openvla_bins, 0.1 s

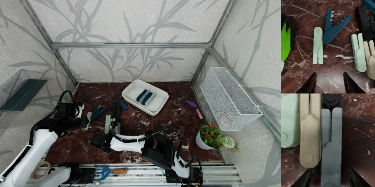R -158 300 746, -4 18 98, 99 -9 5, 57. L -355 175 697, 0 18 98, 100 -1 0, 46. Camera 795, 0 -64 -77

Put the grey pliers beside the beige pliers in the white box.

127 128 128 127 128 128 63 128 128 128 128 128 128 122
